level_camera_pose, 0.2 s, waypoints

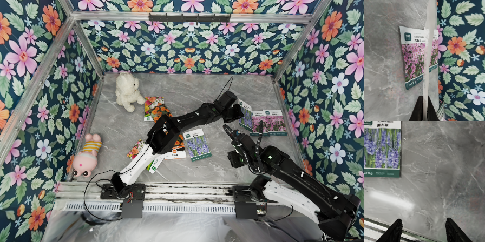R 244 821 290, -14 91 40, 95 2 30, 56. L 310 830 508, 81 55 20, 57 -82 -7, 4. Camera 948, 0 87 50, 100 0 0
R561705322486591540595502530056 L578708377581555520557418493004

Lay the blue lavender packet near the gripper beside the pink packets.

R557708324494586551587479546056 L578720381576558528560420501000
